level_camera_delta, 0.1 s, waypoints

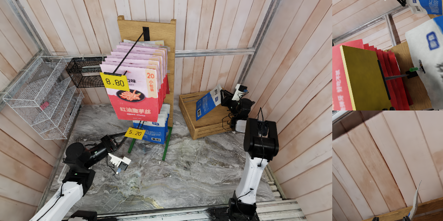R 330 642 707, -29 -8 95, 85 43 30, 22. L -173 566 364, 78 -7 62, -21 90 37, 2. Camera 858, -1 75 66, 100 1 0

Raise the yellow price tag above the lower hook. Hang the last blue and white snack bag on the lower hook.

R491520499492497501499 L503491496503518500499
